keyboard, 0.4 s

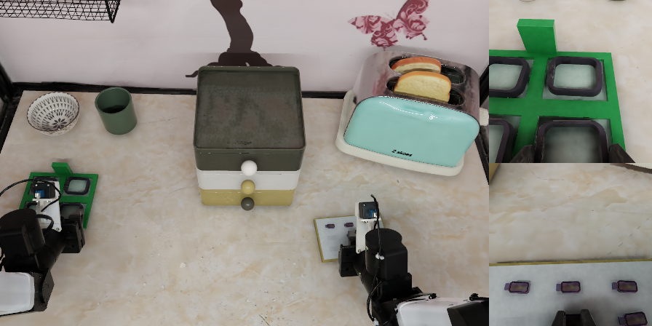R 235 844 363, -6 59 80, 100 0 8, 13. L -350 845 406, -1 54 84, 100 0 1, 49. Camera 867, 1 84 54, 100 -2 0

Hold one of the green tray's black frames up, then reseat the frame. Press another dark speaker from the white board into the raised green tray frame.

R> a3 r37 s10 k8 e3 j1 x13 L> d13 r37 s15 x15
